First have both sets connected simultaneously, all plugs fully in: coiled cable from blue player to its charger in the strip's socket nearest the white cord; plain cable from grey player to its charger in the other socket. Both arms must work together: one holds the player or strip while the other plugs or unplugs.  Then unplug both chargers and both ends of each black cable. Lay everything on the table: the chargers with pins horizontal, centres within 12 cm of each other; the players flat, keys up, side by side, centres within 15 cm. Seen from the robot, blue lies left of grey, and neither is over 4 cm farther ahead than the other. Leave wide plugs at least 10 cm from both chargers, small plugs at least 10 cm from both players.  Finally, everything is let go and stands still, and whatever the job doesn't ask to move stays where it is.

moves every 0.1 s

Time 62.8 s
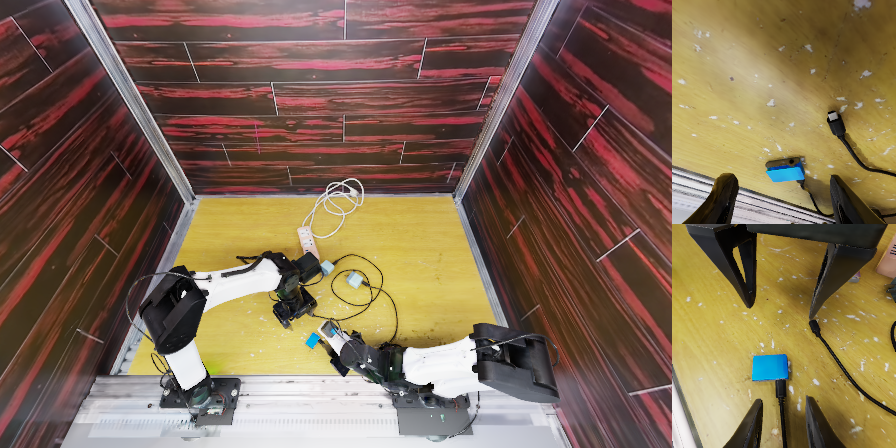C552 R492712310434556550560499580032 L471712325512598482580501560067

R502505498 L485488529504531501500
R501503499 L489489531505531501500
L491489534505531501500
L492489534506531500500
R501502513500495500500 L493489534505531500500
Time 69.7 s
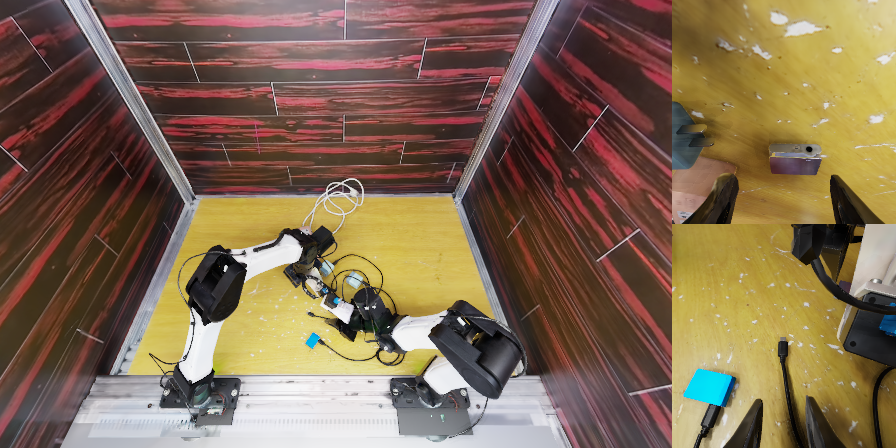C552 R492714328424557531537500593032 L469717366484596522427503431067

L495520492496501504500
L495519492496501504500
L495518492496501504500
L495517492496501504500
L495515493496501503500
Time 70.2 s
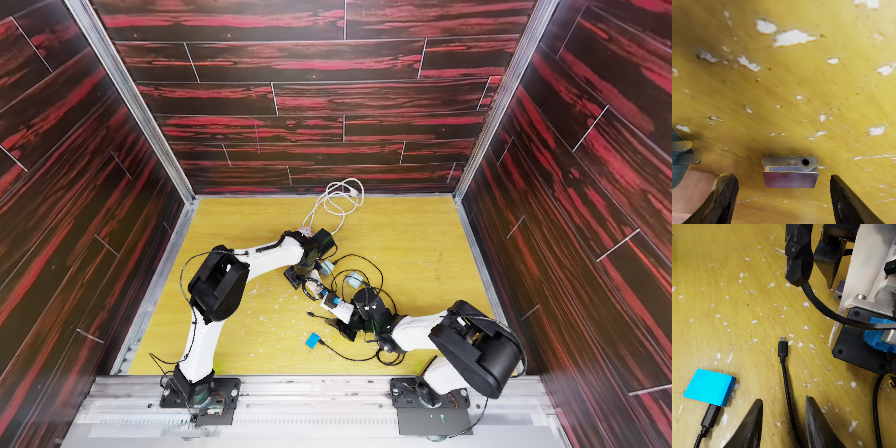C552 R492714328424557531537500593032 L468720365482596520427501432067

L497510495498500502500
L499503498
hold
hold
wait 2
L499499501500500500494
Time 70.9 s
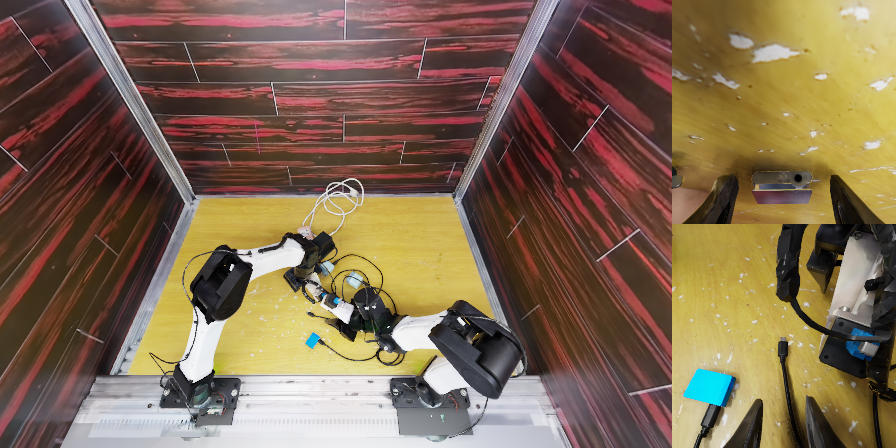C552 R492714328424557531537500593032 L468722364481596519427499432066

L499499500500500500494
L499499500500500500488
L499499501500500500488
L500499501500500500488
L500499501500500500488
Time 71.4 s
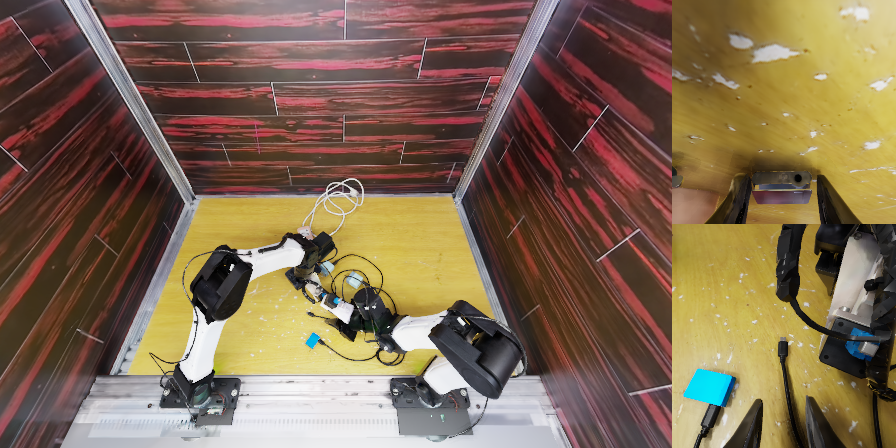C552 R492714328424557531537500593032 L468722364481596519427499432046

L499499500500500500488
L500499501500500500488
L500499501500500500488
L500499500500500500488
L500499500500500500494
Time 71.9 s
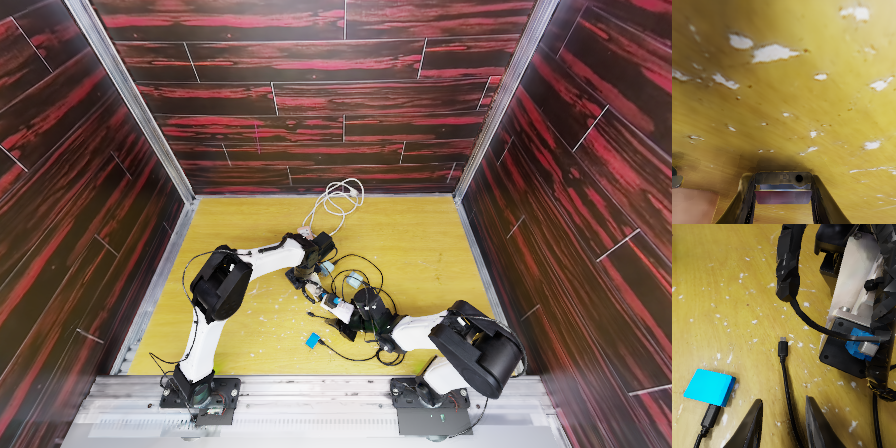C552 R492714328424557531537500593032 L468722364481596519427499432039

L500499500500500500494
L499491499499492499494
L498483499499484499504
L498478498498476498500
L498478497498472497500
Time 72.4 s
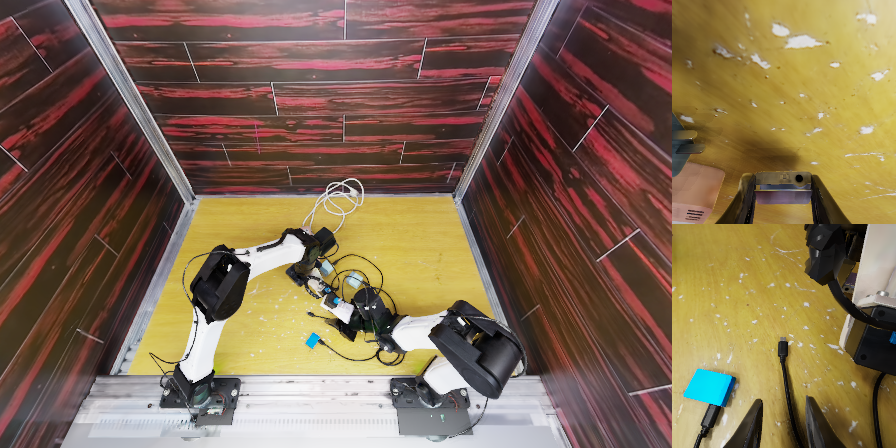C552 R492714328424557531537500593032 L469717364481597517435501424039

L494486492496470498500
L491493490495469498500
L489498490495469498500
L490500492496468498500
L492501493497468498500
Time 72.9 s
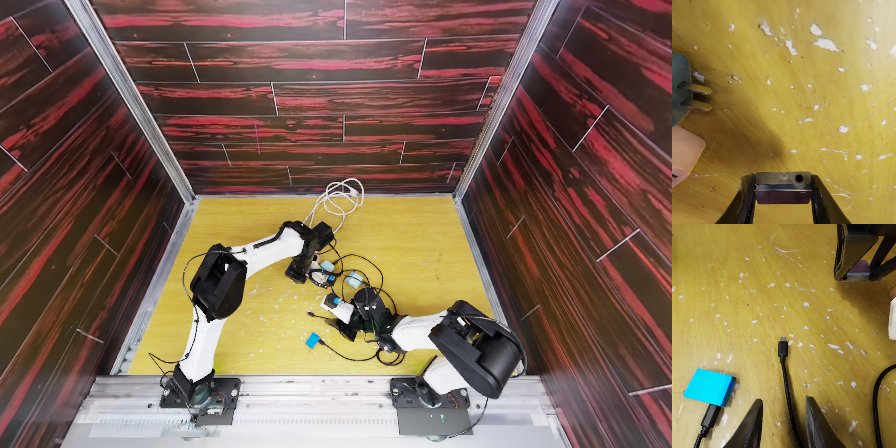C552 R492714328424557531537500593032 L467713362480598508465500407039

L494501495498468497500
L495501495498468497500
L495500495498468497500
L495500496499468497500
L495500496499468497500
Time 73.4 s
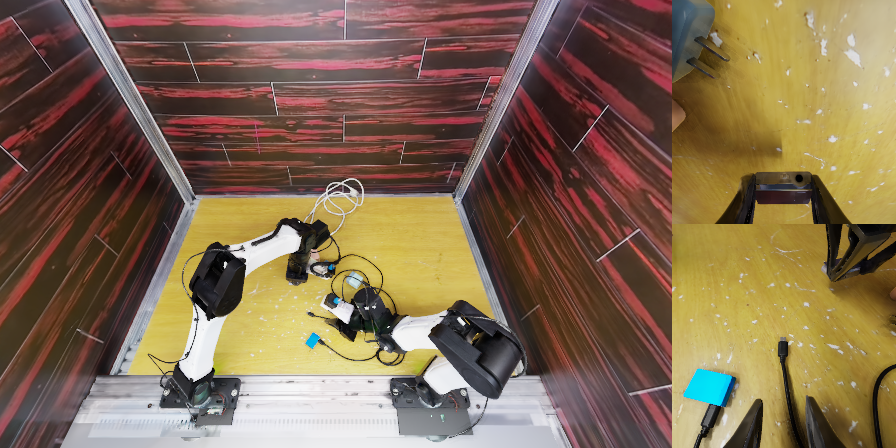C552 R492714328424557531537500593032 L465714360482598501499501400039

L496500495499468497500
L495500494499468497500
L496500492499468498500
L495500489499468498500
L495499487499468498500
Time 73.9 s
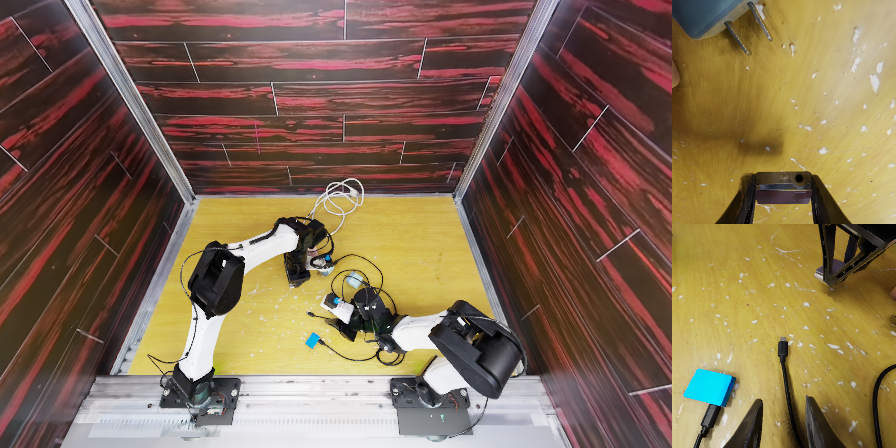C552 R492714328424557531537500593032 L463715358485599494534500406039

L496497486500468498500
L497492489502468498500
L499489492504468497500
L500488493505468497500
L501490493504468497500
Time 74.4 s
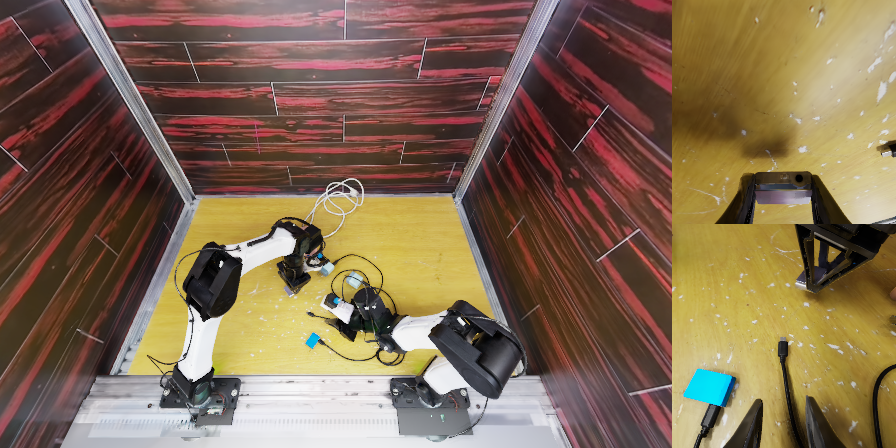C552 R492714328424557531537500593032 L462716353486598488564500423040

L501491493504468497500
L501492493504468497500
L500492492504468498500
L501491493504468498500
L501492494503468498500
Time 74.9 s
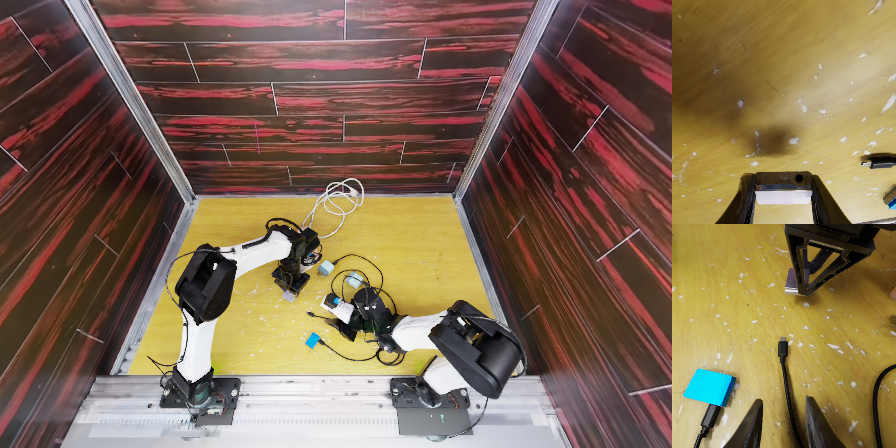C552 R492714328424557531537500593032 L461716348490598485587501451040

L501492493503468498500
L501493493503468498500
L501492492503467498500
L501492493502468498500
L501492493502468498500
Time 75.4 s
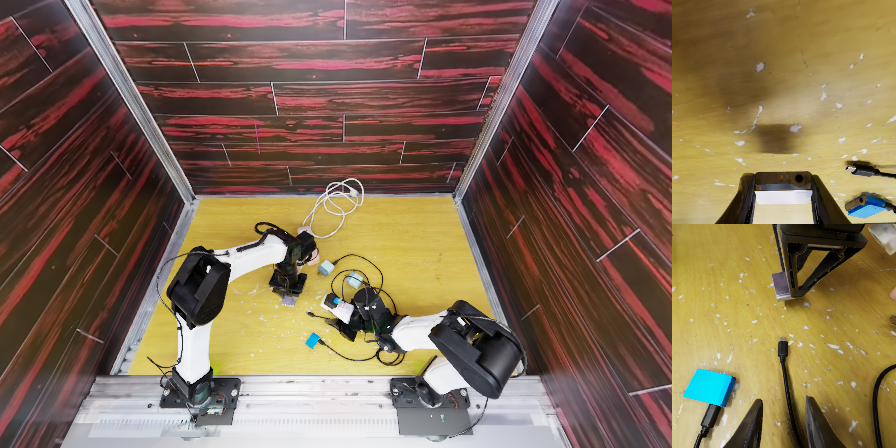C552 R492714328424557531537500593032 L461716344495598483599502484040

L501493494502468498500
L501494494501468498500
L502495495501468498500
L503495496501468498500
L504496497501467498500
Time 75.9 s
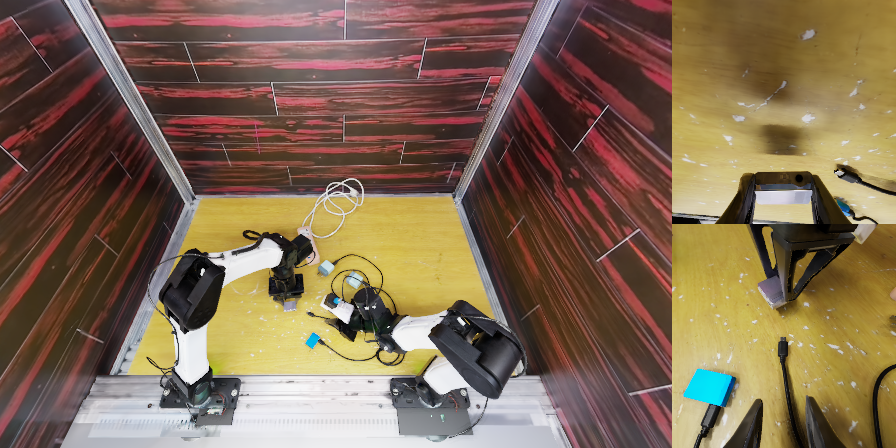C552 R492714328424557531537500593032 L461716340501598481598503519040

L505496498501467498500
L505497499501467498500
L505497499500468498500
R492502503 L505497498500468497500
R484504507 L505497498500468497500
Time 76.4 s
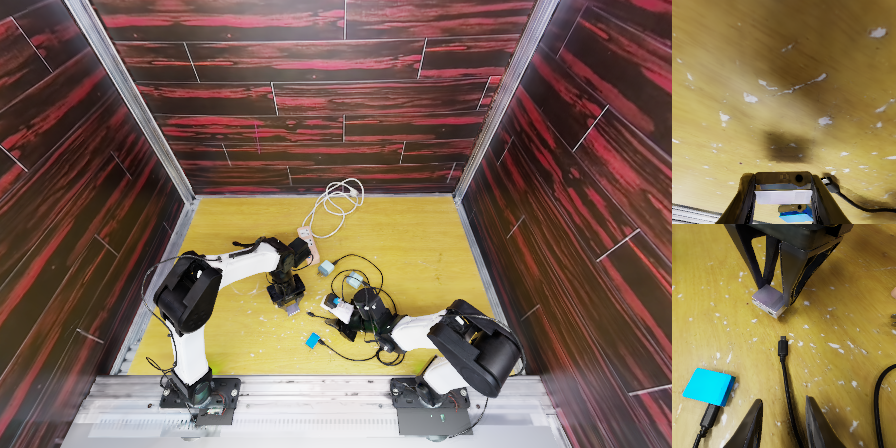C552 R492716328424558530537501593032 L462718337508598481585504552040

R476504511 L505497499500468496500
R470498515 L506497500501468496500
R470495517503501503500 L506499501501467496500
R474497516503502503500 L505499502501468496500
R482497511503502503500 L505498504501476496500
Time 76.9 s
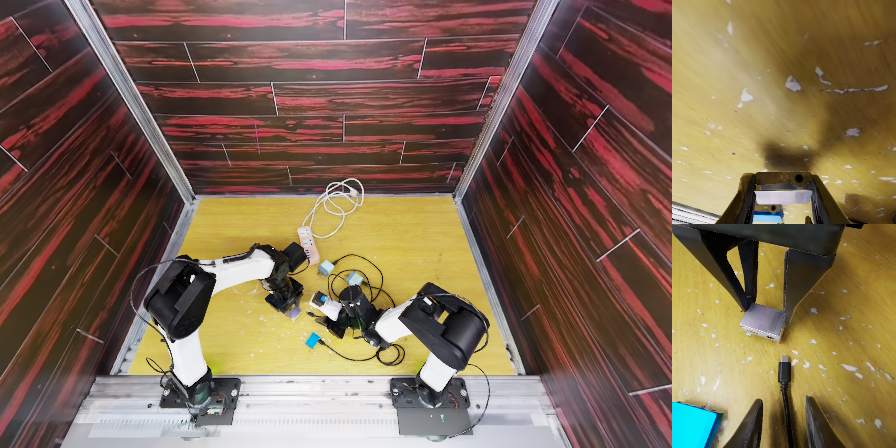C552 R484720331425560529536501593032 L463719335516597483562503578040

R485498509503502503500 L504499505501478496500
R486498509502501503500 L504500506501479496500
R485499509502501503500 L502501505501479496500
R487496508502501503500 L502498505502484497500
R489497507502501503500 L502498505502489497500
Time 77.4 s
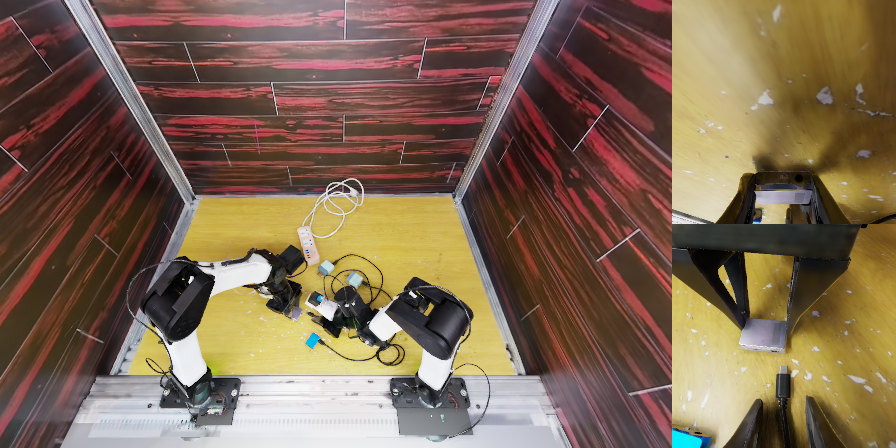C552 R481722332425559529537501593032 L464722335520597486545503589040

R490498506502501502500 L502499506502493497500
R490498506502501502500 L501499504502495498500
R491499505502501502500 L500502503502496499500
R492500505502500502500 L498504502502497499500
R493500505 L498504502501497499500
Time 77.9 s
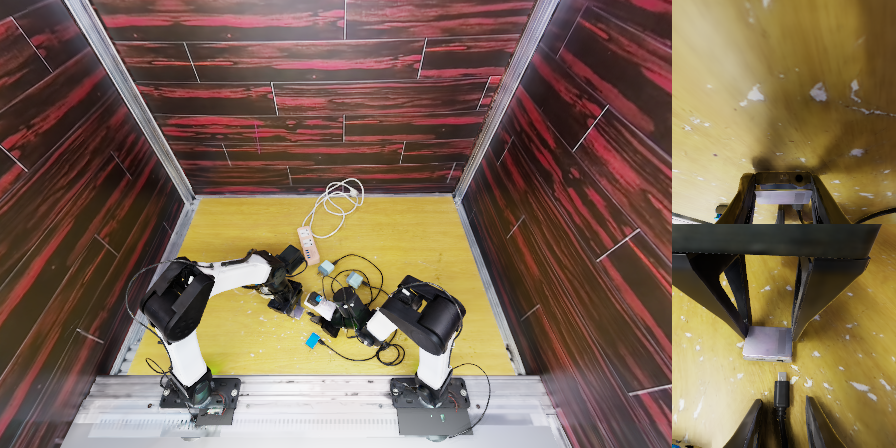C552 R480723333424558530537500593032 L465722336524596488543501590040

R495500503 L497503502501497500500
R496500502 L497503501
R497500502 L497503501
R497500502 L496503501
R497500502 L496503501
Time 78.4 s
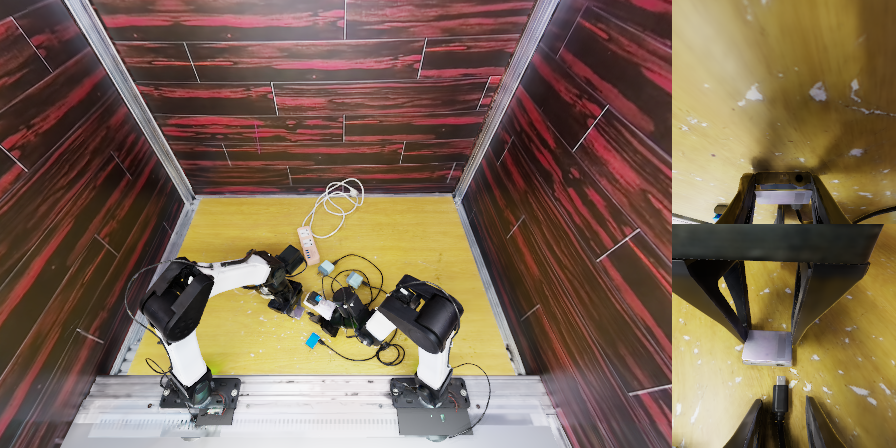C552 R479723334424557530537500593032 L466722336524596488542501591040

R497500501 L496503501
R498500501 L496503501
L496503501
L496503501
L497502501
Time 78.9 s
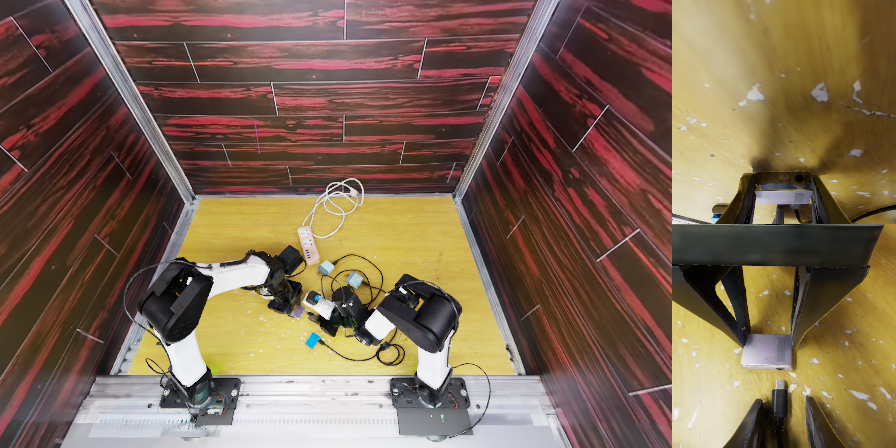C552 R479723334424557530537500593032 L466722336525596489541500591040

L496502501
L496502501
R500500498 L496502501
R499500497 L497502500
R499500497500501500494 L497502500
R500500498500501500494 L497502500
R501500500500501500488 L497502500
R502500501500501500488 L497502500
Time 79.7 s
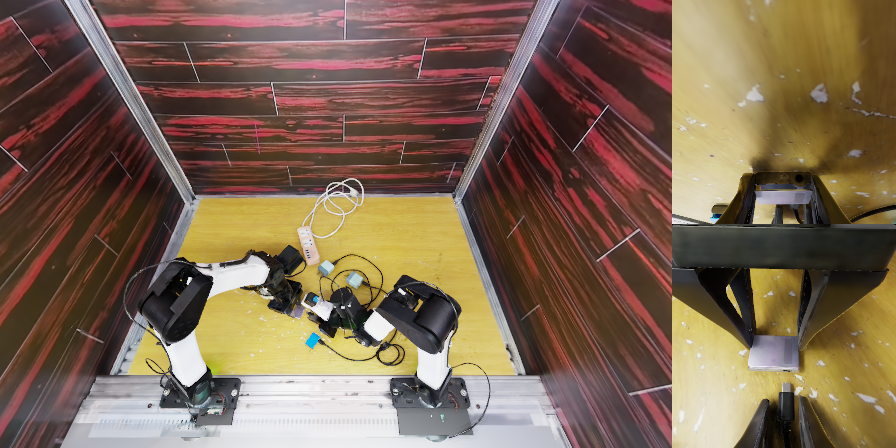C552 R478723333424557530537500593020 L466722336525596489541500591040

R502500500500501500488 L497502500
R502500500500500501491 L497502500
R502500500500500501493 L497502500
R502500500500500500494 L497502500
R501500500500500500495 L497502500
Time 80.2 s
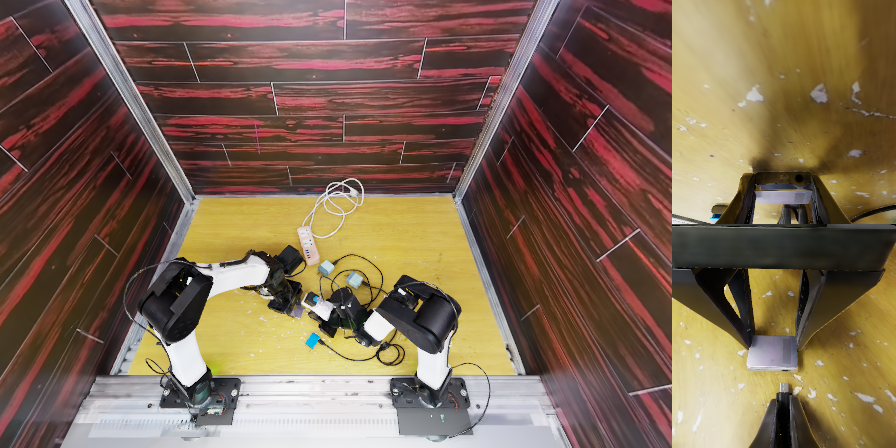C552 R478723333424557531537500593010 L466722336525596489540500591040

R501500499500500500495 L497502500
R502499499500500500504 L497502500
R501498500 L497502500
L497502500
L497502500
L497502500
L497502500
L497502500
L497502500
L497502500
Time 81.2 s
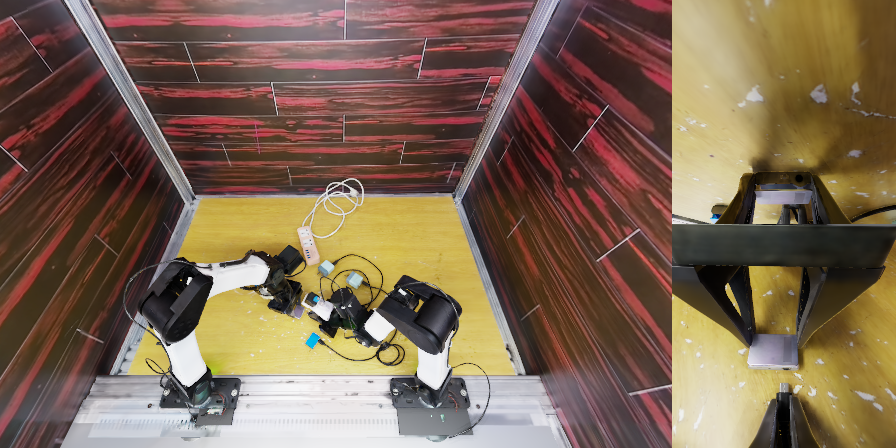C552 R478723333424558531537500593010 L466722336525596489540500591040

L497502500
L497502500
L497502500
L497502500
L497502500
L497502500
R498499502 L497502500
R496499504 L497502500
R496499504 L497502500
R496499504 L497502500
R496499503 L497502500
R496499503 L497502500
R497499503 L497502500
R497500503 L498502500
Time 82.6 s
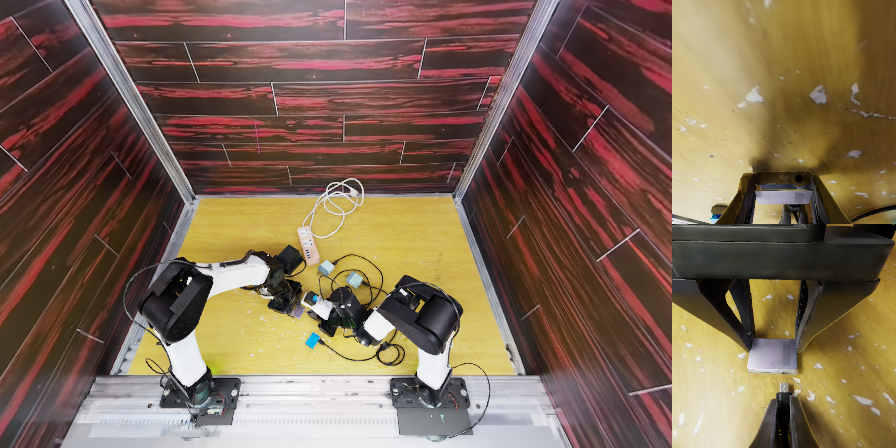C552 R478722334424557531537500593010 L466722336525596489540500591040

R499502501 L498502499
R500503500 L497502500
R500504499 L498502500
R500503499 L498502500
L497502500
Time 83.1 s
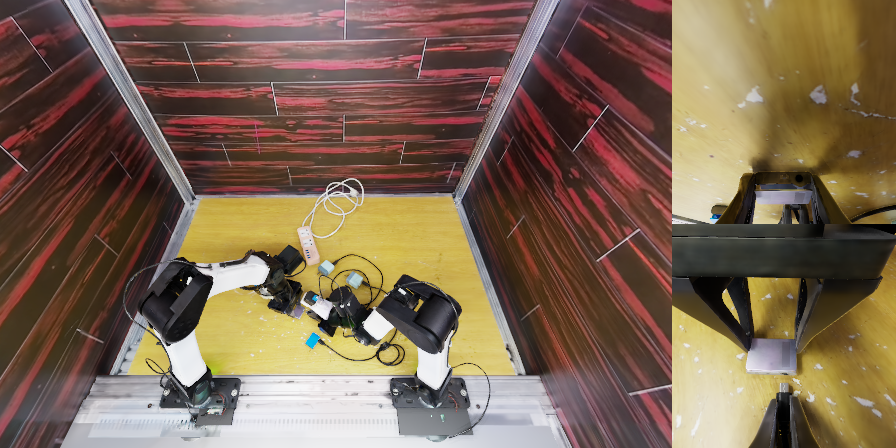C552 R477723334424558530537500593010 L465722336525596489540500591040

L497502500
L498502500
R498500501 L498502499
R497500502 L498502499
R496499503 L498502499
R495499503 L497502500
R495500503 L498502499
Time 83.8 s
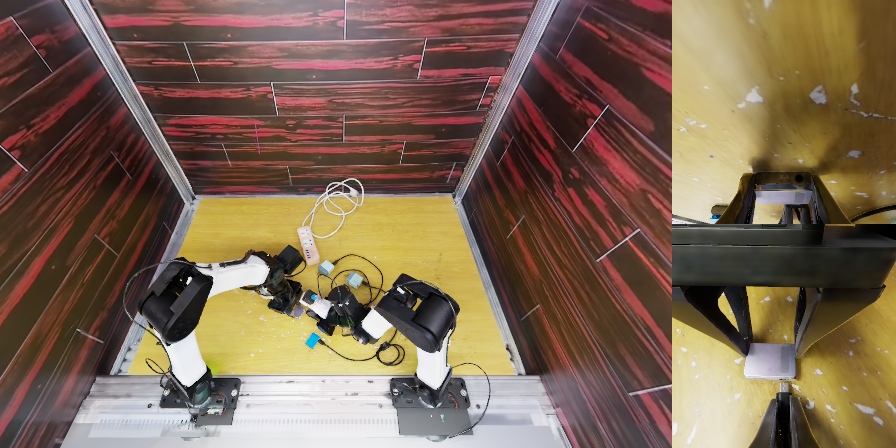C552 R476723335424558530537500593010 L465722336525596489540500592040

R494500504 L498502499
R494499504 L498502499
R494499504 L498502499
R493499503 L499502498
R492499503 L500502497
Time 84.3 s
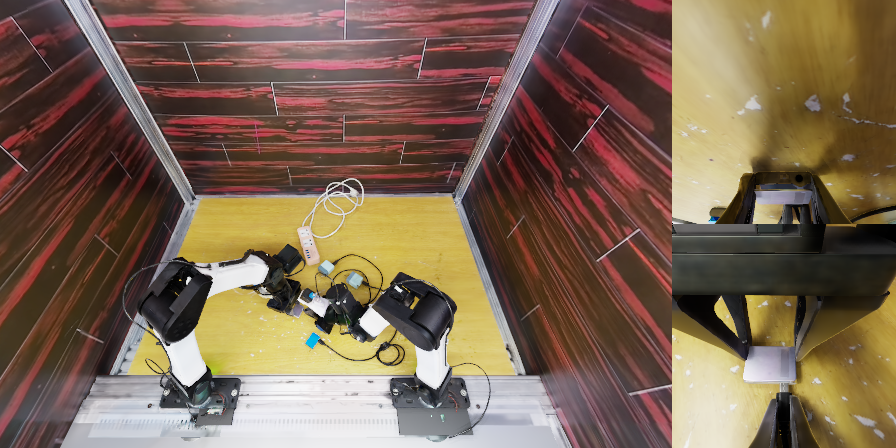C552 R475723336424558530537500593010 L465722337524596490539499592040

R491499503 L501502496
R491499503 L501502495
R492499502 L502502495
R493499501 L503502494
R494499500 L504502493498502499500
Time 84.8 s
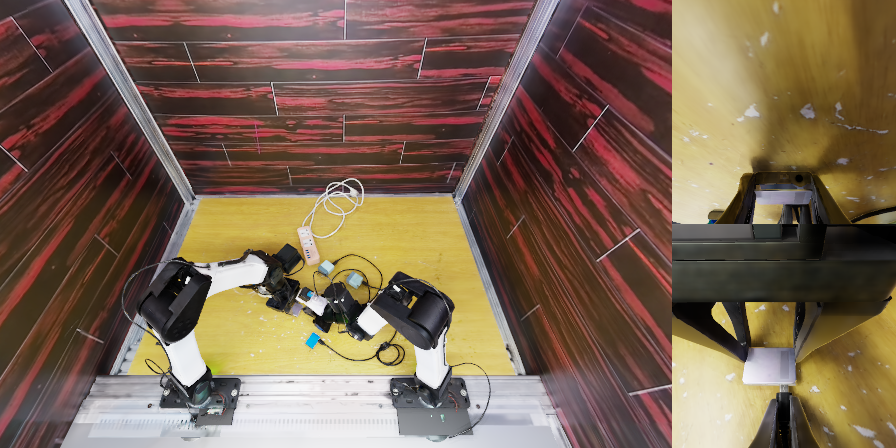C552 R474723337424558531537500593010 L464722338523597492539499592040

R495499499 L504502493497502499500
R495499499 L505502493497502499500
R495499499 L505502493497502499500
R495499499 L505502492497502499500
R496499499 L505502492497502499500
R496499498 L505502493497502499500
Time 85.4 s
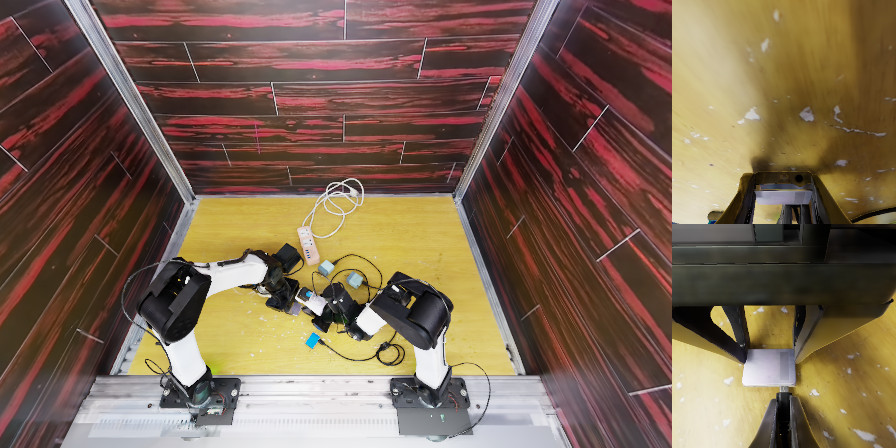C552 R473723337425558532538499592010 L463722338523597492538499592040

R497499498 L505502493497502499500
R500500497 L505502493497502499500
R501499497 L504502493498502499500
R501499497 L504502493498502499500
R501500497 L504502494498502499500
R501499497 L504502494498502499500
R501499497 L504502494498502499500
R501499497 L504502494498502499500
R501500497 L504502494498502499500
R501500497 L504502494498502499500
R501500497 L504502494498502499500
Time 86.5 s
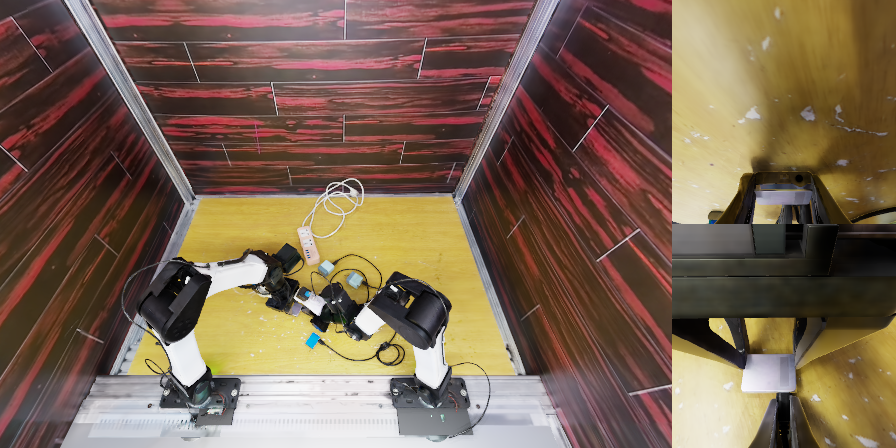C552 R472723337425557532538499592010 L463722338523597492538499592040

R501500498 L504502494
R501500498 L504502494
L503502495
L503502495
L503502496
L503502496
L502502496
L502502497
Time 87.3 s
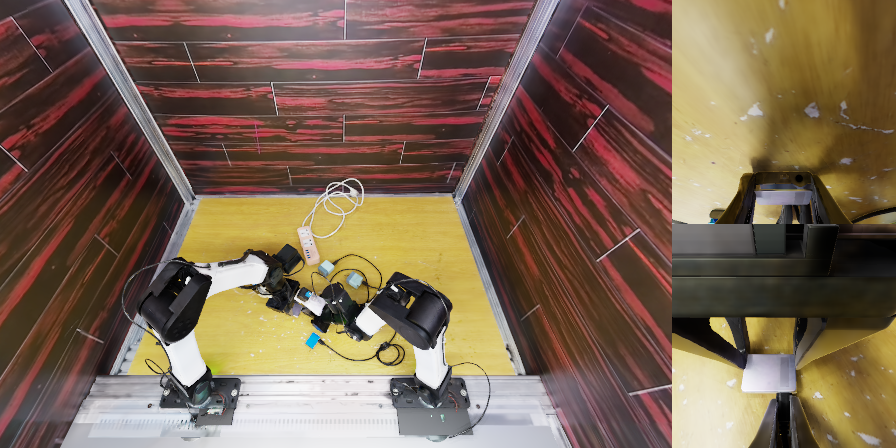C552 R472723337424558531538499593010 L464722338524597491539499592040

L502502497
L502502497
L502502497
L502502497
L502502497
L502502497
L502502497
L501501499
R499500500 L500500500
R499500500500500500522 L500500500499501500523
R499500500500500500522 L500501500499501500523
R500500502501501500515 L501498501499501499514
R502499507502504499500 L502497503
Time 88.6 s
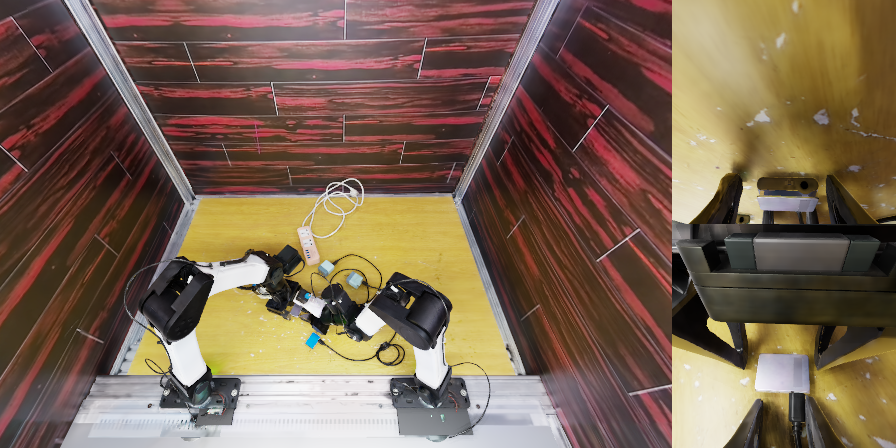C552 R472723335423558527534502594032 L463723337522597489539501592061

R502499508502504499500 L502497503
R503499508502504499500 L502497503
R502499507502504500500 L502497503
R506489504502503500500 L500487503
R511479500 L499477504
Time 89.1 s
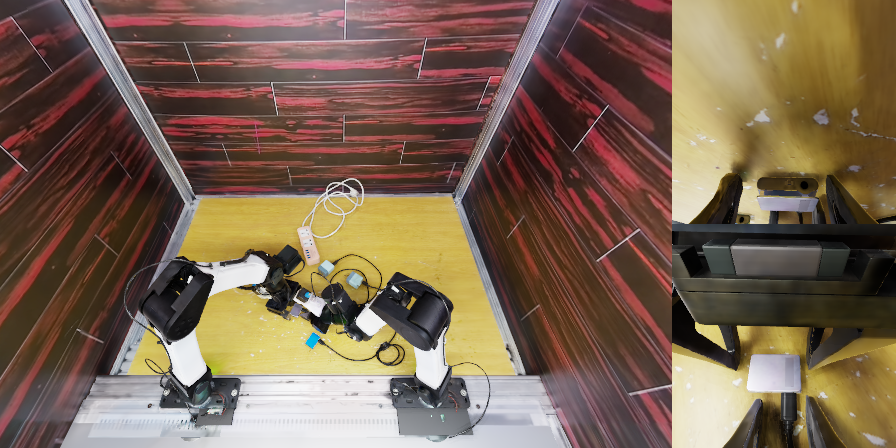C552 R472722336424557530537500593032 L463723337522597489539502592061

R515471496 L497467505
R518473493 L498458506
R523479498496501493536 L495460511504508497500
R528483503493502488536 L490464512506515497500
R524490504492501488518 L491470510506515497500
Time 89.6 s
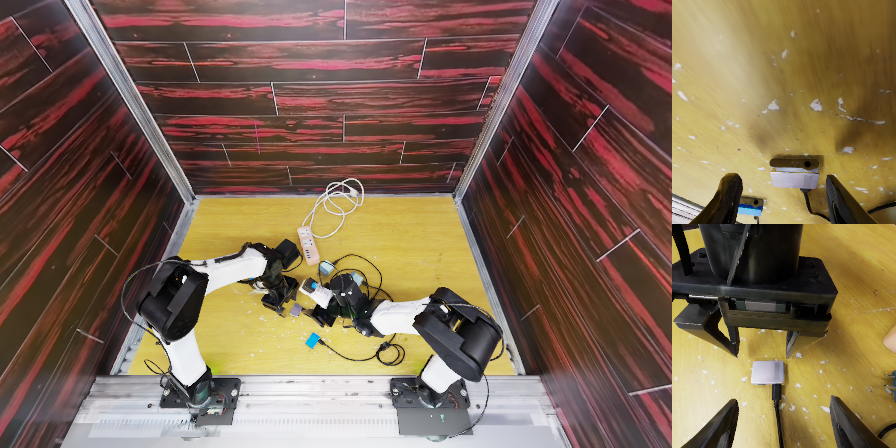C552 R478706338425556535541498591067 L460718337518597485546506589061

R527497509492500488500 L490473510506517497500
R533509510491500487500 L491473511506519497500
R538514512491500487500 L492473512507519496500
R537509513493499489500 L491475513507519497500
R535504514494497491500 L491477511506520497500
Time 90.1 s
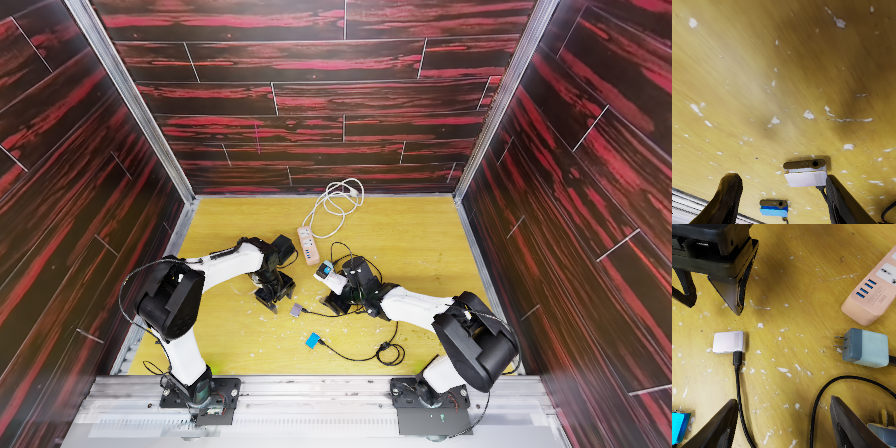C552 R492706345436569534547499588067 L455715338513598483563505577061

R535501516494497492500 L490476512506520497500
R535502516494497492500 L490477512506520497500
R535504515494496491500 L490479511506521498500
R533507512493496491500 L491480511506520498500
R533513512492496491500 L492480511506520498500
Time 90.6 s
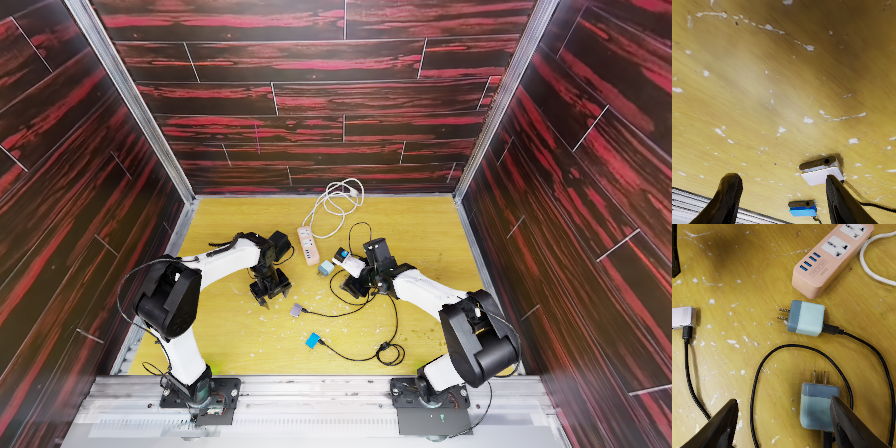C552 R507704356445576535550497586067 L451713340508598482580504560061

R533519511491496492500 L492480512506519498500
R534521512490497492500 L492481511506519498500
R524517506492496494500 L495482511505515498500
R510510499494495497500 L489481513506518498500
R501507494496495500500 L483479517507521498500
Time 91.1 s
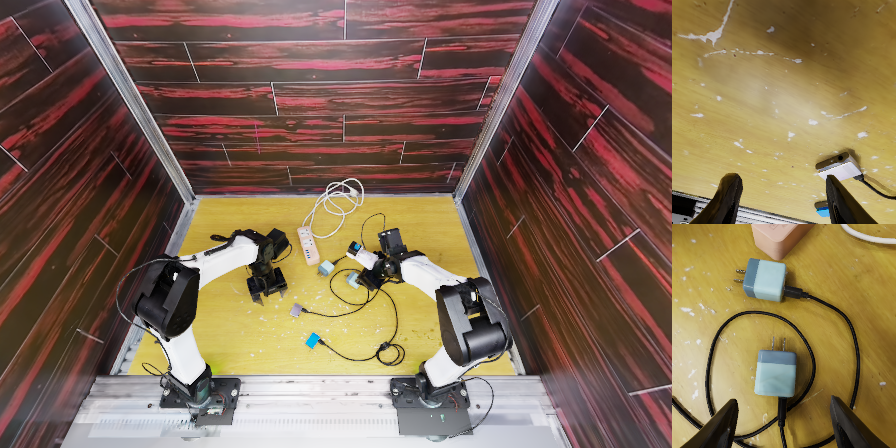C552 R519709362452582531552497586067 L447712341503598482591504542061

R497506494496495501500 L480479518508525498500
R497505495496496501500 L480479518508528498500
R497505495496497501500 L483478517509530497500
R497505496496497502500 L483477517509531496500
R497504497497498502500 L483476518510531495500
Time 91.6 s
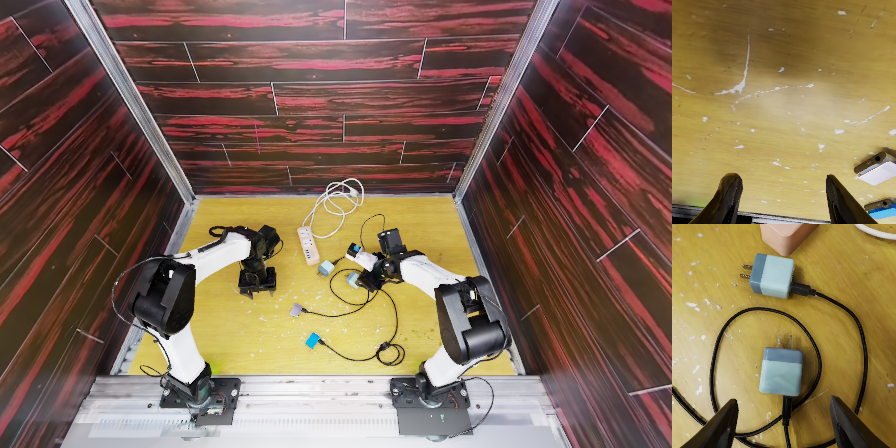C552 R518710361451583528549499587067 L438711344497599484599504511061

R498502498 L483474517511530495500
R498500499 L483473516511530495500
L482474515511531495500
L481477513511531495500
L481479512510531495500
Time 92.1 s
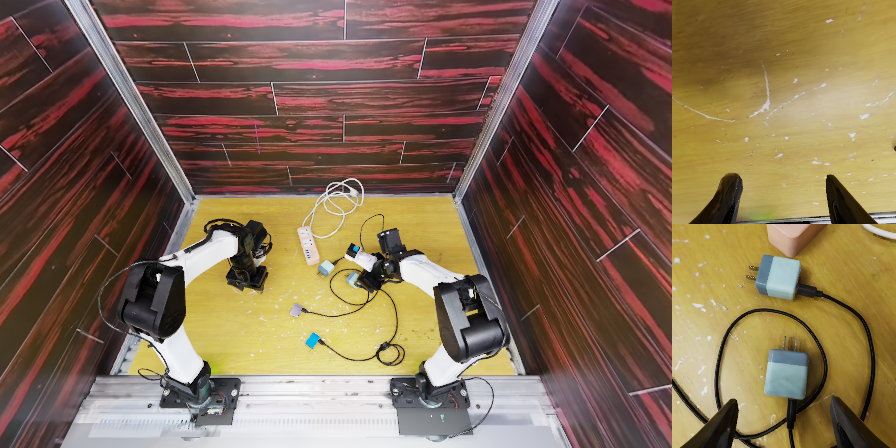C552 R518710360450582527548501588067 L430708347496599489597502477061

L488480512510523495500
L491480514510522494500
L492481513510520494500
L491481513511519494500
L495481512510514494500
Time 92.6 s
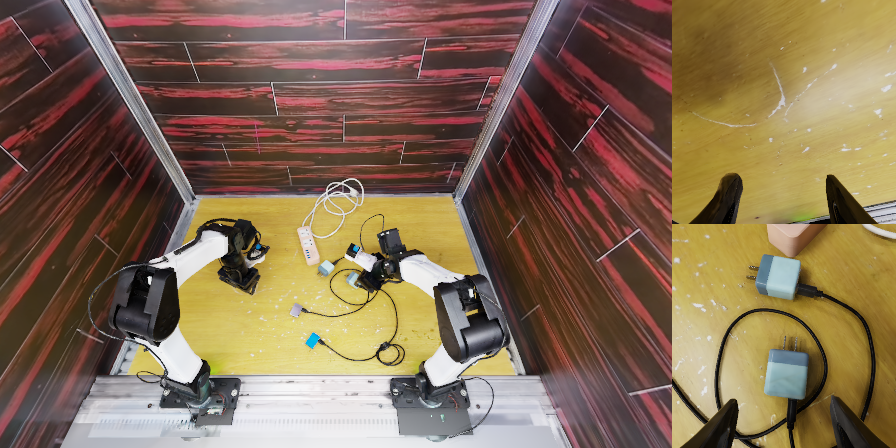C552 R518710360450582527548501588067 L425707348496600491589499455061

L497481513511513494500
L497481513510513494500
L495481513511514494500
L494480513511514494500
L496480512510512494500
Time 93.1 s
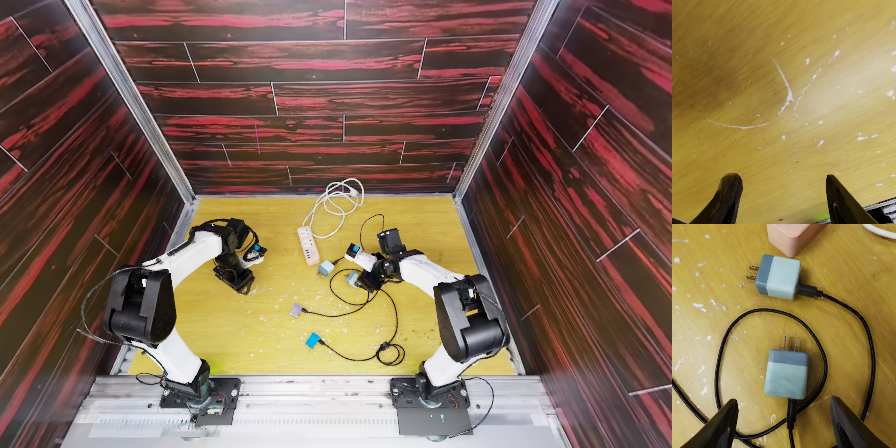C552 R518710360450582527548501588067 L421707348497600493581498442061

L499481512510508495500
L502482511510505495500
L504482511509503495500
L504482511509502495500
L504482511509501495500
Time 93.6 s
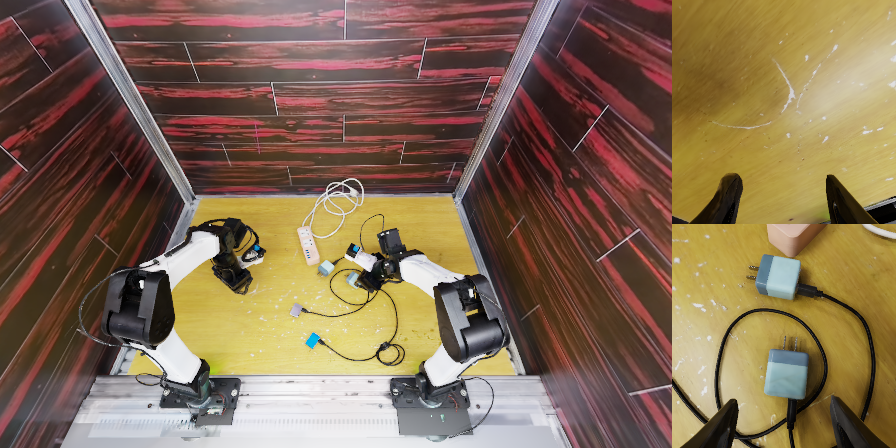C552 R518710360450582527548501588067 L421706349498600495578499437061

L504483511509501495500
L504488509506500496500
L503494507503500498500
L502498505
L501499503
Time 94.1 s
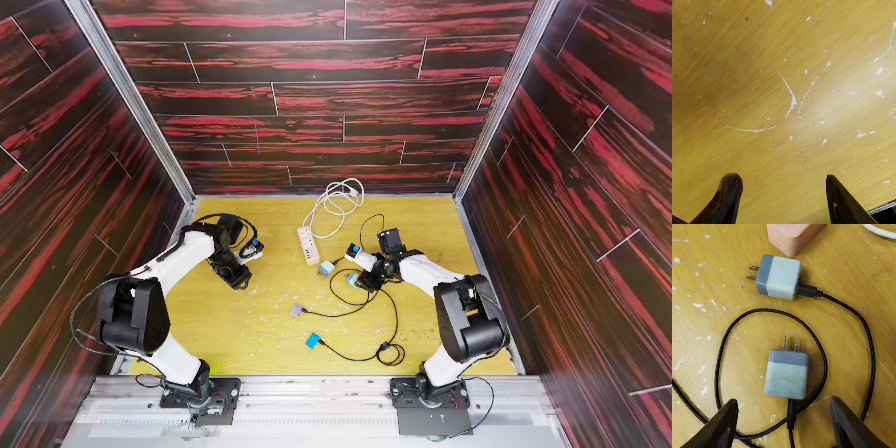C552 R518710360450582527548501588067 L422702351501600501578500437061

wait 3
L500502500
L500502499
L500502499
L499502499
L500502499
hold
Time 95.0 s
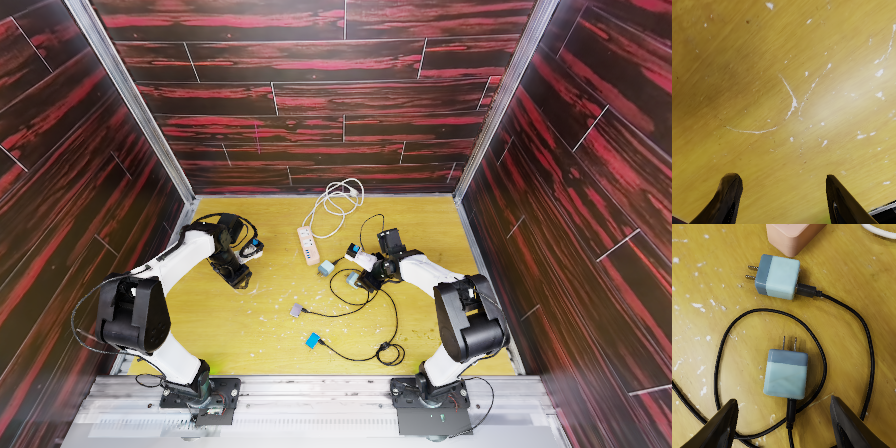C552 R518710360450582527548501588067 L422702351501600501578500437061

hold
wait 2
R496509503500502500494
R493515505500505500494
R493517505500506500495
R493517503500506500500
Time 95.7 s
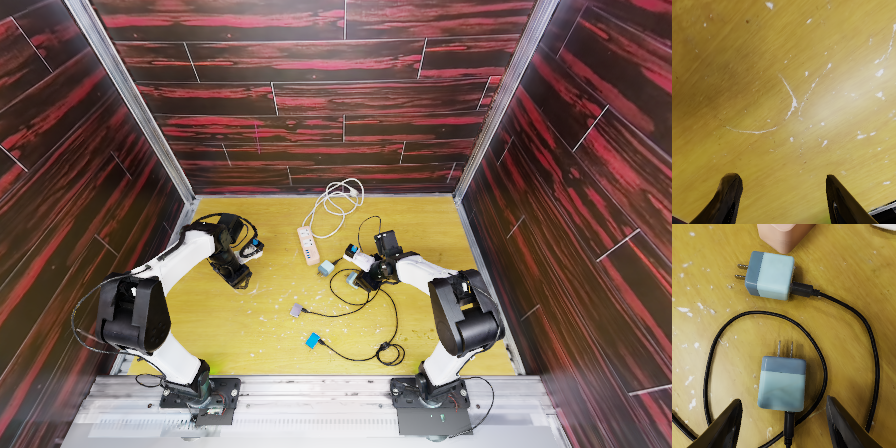C552 R516714362451583528552501586061 L422702351501600501578500437061

R494514504500505500500
R495513504500505500500
R495512502500504500500
R496510500500503500500
R497510499
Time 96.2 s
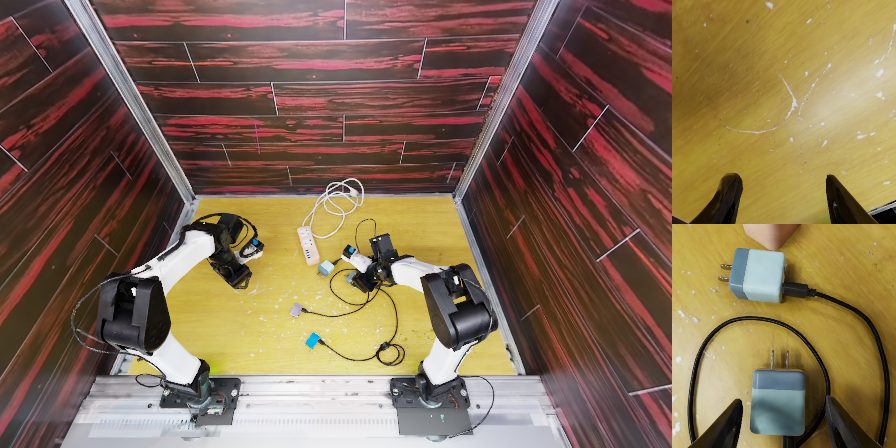C552 R515718364453583531556500583061 L422702351501600501578500437061

R498511499
R499512498
R499509497
R499506496
R498503496
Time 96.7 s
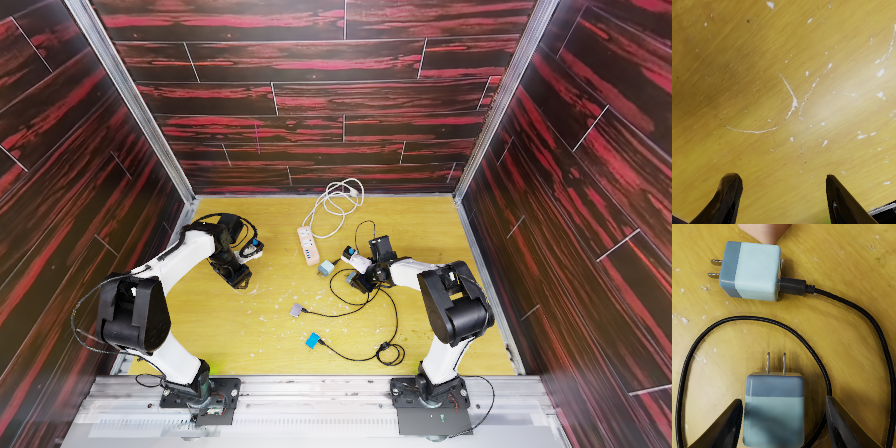C552 R515720365453582532557500582061 L422702351501600501578500437061

R499503496
R499503495
R499504495
R499503496
R499501498
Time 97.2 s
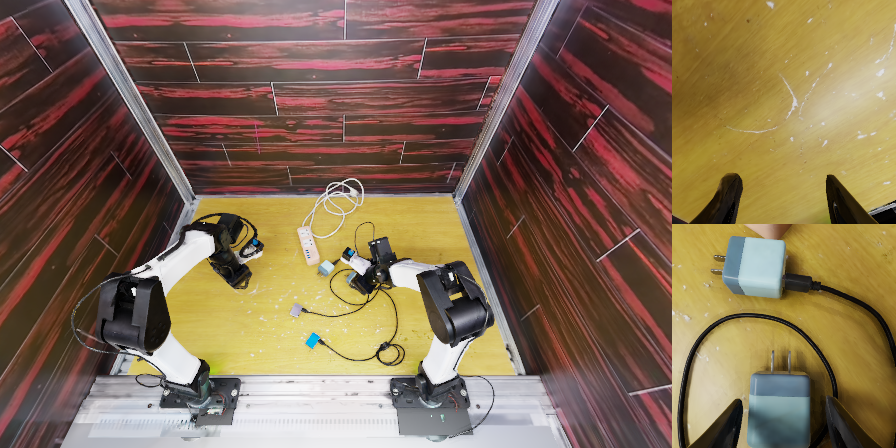C552 R514721364453583531556501583061 L422702351501600501578500437061

hold
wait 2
R500500500500500500494
R500500500500500500494
R500500500500500500488
R500500500500500500488
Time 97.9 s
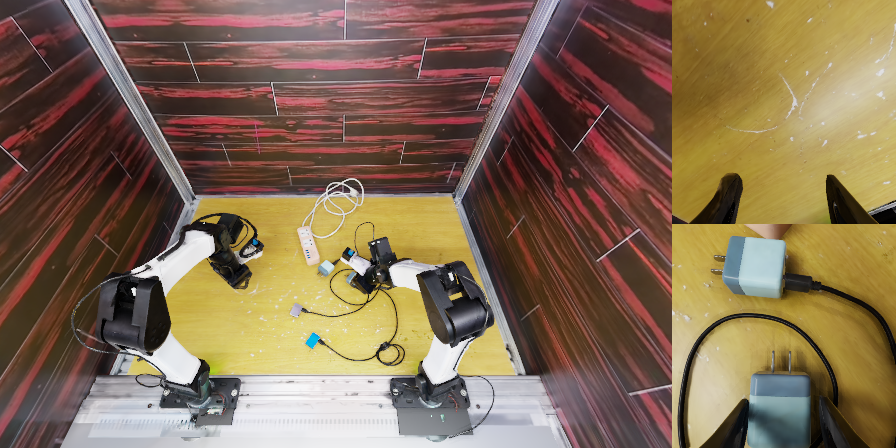C552 R514721364453583531556501583048 L422702351501600501578500437061

R500500500500500500488
R500500500500500500488
R500500500500500500488
R500500500500500500488
R500500500500500500494
